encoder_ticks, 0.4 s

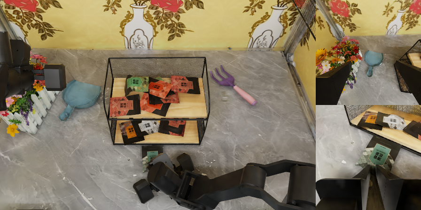R joints 68 99 31 22 25 24, 206 3 15, 63 41 -66, 55 -83 0, 11. L joints 0 70 75 -44 -1 1, 354 310 299, 77 2 -64, 0 -100 -2, 86. Camera -108 -2 812, 58 0 -82, 0 -100 1
2816,3178,2401,2294,2331,2320,11,2053,2843,2899,1544,2039,2064,86

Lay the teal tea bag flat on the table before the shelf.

2877,3262,2563,2156,2324,2353,12,2053,2843,2899,1544,2039,2064,86
